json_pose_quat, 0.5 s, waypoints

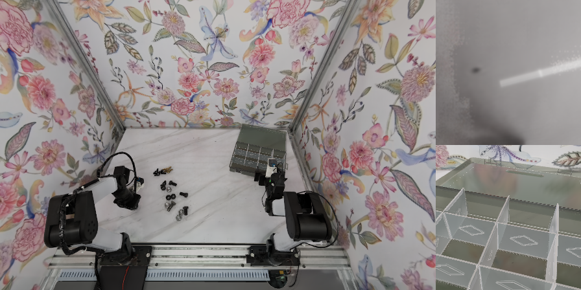R 370 -321 105, 95 -7 -30, -6 -100 4, 95. L 208 339 19, -1 0 -100, -27 -96 0, 25. Camera -135 -69 899, 64 0 -77, 0 -100 0
{"right": {"position": [0.370, -0.321, 0.105], "rotation": [0.035, 0.806, -0.011, 0.591], "gripper": 0.095}, "left": {"position": [0.208, 0.339, 0.019], "rotation": [0.001, 0.991, -0.135, -0.004], "gripper": 0.025}}

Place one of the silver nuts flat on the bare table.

{"left": {"position": [0.209, 0.339, 0.024], "rotation": [0.002, 0.991, -0.134, -0.004], "gripper": 0.041}}
